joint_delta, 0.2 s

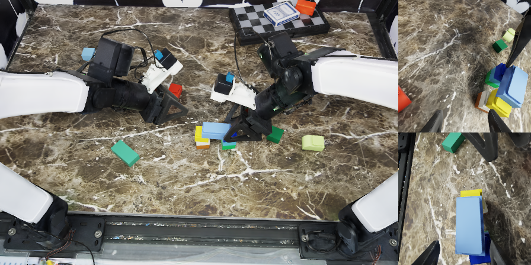R joints 30 90 53 -37 -40 -46, 219 -59 94, -12 67 -73, 97 -8 -23, 54. L joints -25 86 40 -1 37 12, 279 63 94, 23 -78 -58, -83 -47 30, 51. Camera -152 -1 689, 52 2 -86, 3 -100 0

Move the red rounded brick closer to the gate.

R459437506437572830501 L483561696180359390501
